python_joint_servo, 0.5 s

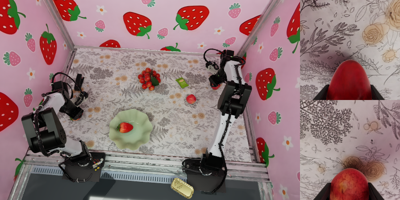R joints -10 138 119 -63 0 -45, 492 -396 41, 14 -3 -99, 56 -82 10, 51. L joints 23 86 47 -45 -1 54, 232 404 41, 10 5 -99, -51 -86 -9, 55. Camera -137 -30 959, 47 3 -88, 7 -100 1
right.servo_j([-0.181, 2.401, 2.071, -1.093, 0.005, -0.788])
right.gripper.move(0.051)
left.servo_j([0.395, 1.497, 0.820, -0.790, -0.017, 0.939])
left.gripper.move(0.055)

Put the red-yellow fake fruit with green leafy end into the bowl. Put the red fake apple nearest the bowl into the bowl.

right.servo_j([-0.103, 2.008, 1.620, -1.042, -0.013, -0.889])
right.gripper.move(0.046)
left.servo_j([0.169, 0.969, 0.799, -1.355, 0.060, 0.450])
left.gripper.move(0.051)
